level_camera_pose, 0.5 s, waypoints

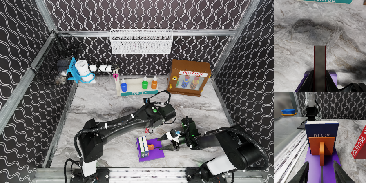R 123 801 268, -97 18 -19, -19 2 98, 45. L 50 717 369, -10 87 49, 98 1 17, 20. Camera 888, -1 78 62, 100 1 0
R531700317403518481481502598045 L513679342490587549598501517020

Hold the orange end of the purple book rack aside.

R519705315403518482482501598044 L513679342490587549598501517008
